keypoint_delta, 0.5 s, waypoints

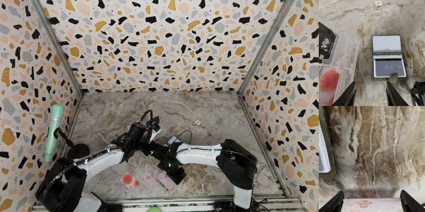R 73 873 292, 0 100 -3, 72 -2 -69, 84. L -17 775 420, 54 70 47, 67 -1 -74, 44. Camera 893, 1 76 65, 100 -2 0

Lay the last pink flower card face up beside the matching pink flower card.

R504505494504498502498500509 L501497501503498498497497505
